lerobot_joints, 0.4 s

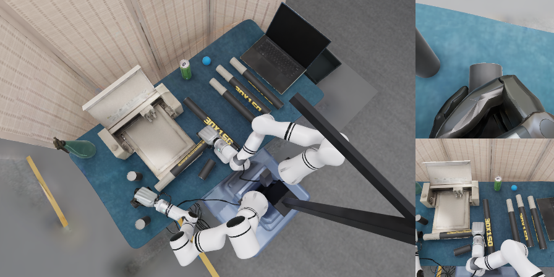R joints 98 -118 25 -78 22 86 -49, 368 65 63, -7 48 -87, 100 3 -7, 64, tips -28 87 126, -37 141 139, -36 83 85, -46 84 66, -63 80 59. L joints -18 -93 -4 -69 49 82 68, 357 525 61, 16 53 -83, 98 2 20, 48, tips 7 91 121, 21 131 144, 23 80 81, 36 84 68, 53 80 60. Camera 188 199 1258, 15 -13 -98, -65 -76 0
{"right_j1.pos": 98.0, "right_j2.pos": -117.7, "right_j3.pos": 24.8, "right_j4.pos": -77.6, "right_j5.pos": 21.8, "right_j6.pos": 86.0, "right_j7.pos": -48.6, "right_grip.pos": 66, "right_thumb_x.pos": -27.9, "right_thumb_y.pos": 86.6, "right_thumb_z.pos": 125.9, "right_index_x.pos": -37.1, "right_index_y.pos": 141.0, "right_index_z.pos": 139.1, "right_middle_x.pos": -36.3, "right_middle_y.pos": 83.4, "right_middle_z.pos": 84.7, "right_ring_x.pos": -46.3, "right_ring_y.pos": 84.3, "right_ring_z.pos": 66.0, "right_little_x.pos": -63.0, "right_little_y.pos": 80.1, "right_little_z.pos": 58.7, "left_j1.pos": -18.5, "left_j2.pos": -93.4, "left_j3.pos": -4.3, "left_j4.pos": -68.9, "left_j5.pos": 48.9, "left_j6.pos": 82.1, "left_j7.pos": 67.5, "left_grip.pos": 50, "left_thumb_x.pos": 7.0, "left_thumb_y.pos": 90.7, "left_thumb_z.pos": 121.3, "left_index_x.pos": 21.2, "left_index_y.pos": 130.8, "left_index_z.pos": 143.8, "left_middle_x.pos": 22.7, "left_middle_y.pos": 80.0, "left_middle_z.pos": 81.0, "left_ring_x.pos": 35.7, "left_ring_y.pos": 83.7, "left_ring_z.pos": 67.6, "left_little_x.pos": 52.9, "left_little_y.pos": 80.2, "left_little_z.pos": 60.4}

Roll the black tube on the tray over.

{"right_j1.pos": 102.1, "right_j2.pos": -113.5, "right_j3.pos": 34.4, "right_j4.pos": -67.2, "right_j5.pos": 39.7, "right_j6.pos": 76.1, "right_j7.pos": -71.5, "right_grip.pos": 73, "right_thumb_x.pos": -27.7, "right_thumb_y.pos": 87.3, "right_thumb_z.pos": 125.4, "right_index_x.pos": -37.1, "right_index_y.pos": 141.0, "right_index_z.pos": 139.1, "right_middle_x.pos": -36.3, "right_middle_y.pos": 83.4, "right_middle_z.pos": 84.6, "right_ring_x.pos": -46.3, "right_ring_y.pos": 84.3, "right_ring_z.pos": 66.0, "right_little_x.pos": -63.0, "right_little_y.pos": 80.1, "right_little_z.pos": 58.7, "left_j1.pos": -18.5, "left_j2.pos": -93.4, "left_j3.pos": -4.3, "left_j4.pos": -68.9, "left_j5.pos": 48.9, "left_j6.pos": 82.1, "left_j7.pos": 67.5, "left_grip.pos": 25, "left_thumb_x.pos": 7.0, "left_thumb_y.pos": 90.4, "left_thumb_z.pos": 121.7, "left_index_x.pos": 21.2, "left_index_y.pos": 130.5, "left_index_z.pos": 143.8, "left_middle_x.pos": 22.7, "left_middle_y.pos": 80.0, "left_middle_z.pos": 81.0, "left_ring_x.pos": 35.7, "left_ring_y.pos": 83.7, "left_ring_z.pos": 67.6, "left_little_x.pos": 52.9, "left_little_y.pos": 80.2, "left_little_z.pos": 60.4}
